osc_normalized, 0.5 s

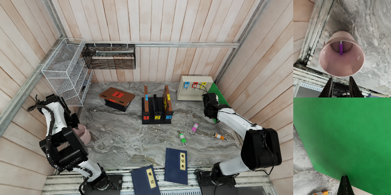R 341 -410 158, 34 -75 -56, -22 -65 73, 0. L 248 475 159, 1 0 -100, 49 -87 1, 25. Camera -106 90 878, 62 -3 -78, -4 -100 1

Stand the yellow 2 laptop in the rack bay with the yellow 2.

[0.042, 0.243, -0.021, 0.095, -0.167, 0.060, 1.00, 0.000, 0.000, 0.000, 0.000, 0.000, 0.000, 0.45]
